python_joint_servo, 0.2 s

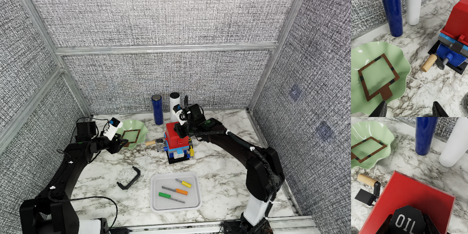R joints 31 102 87 -28 -6 -1, 423 -32 218, 58 46 -68, 58 -81 -5, 32. L joints 6 79 60 -28 36 30, 372 243 213, 61 -53 -59, -64 -77 2, 50. Camera -124 6 885, 68 -3 -73, -5 -100 -1
right.servo_j([0.540, 1.780, 1.512, -0.491, -0.102, -0.016])
right.gripper.move(0.032)
left.servo_j([0.103, 1.377, 1.043, -0.483, 0.625, 0.528])
left.gripper.move(0.050)

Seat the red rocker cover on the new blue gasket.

right.servo_j([0.551, 1.777, 1.500, -0.491, -0.062, 0.001])
right.gripper.move(0.000)
